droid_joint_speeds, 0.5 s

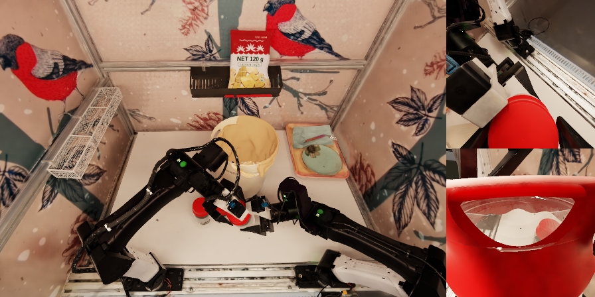R joints 46 58 37 -8 -39 -27, 141 -9 214, 1 92 -39, 99 3 11, 69. L joints -45 83 92 -77 42 85, 130 17 294, -28 -65 -71, -71 64 -31, 65. Camera -121 60 889, 64 -1 -77, -2 -100 0

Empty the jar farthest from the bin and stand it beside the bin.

[0.02, -0.01, 0.00, 0.00, 0.02, 0.00, 0.70, -0.23, -0.62, -0.69, 0.91, -0.49, -1.62, 0.75]
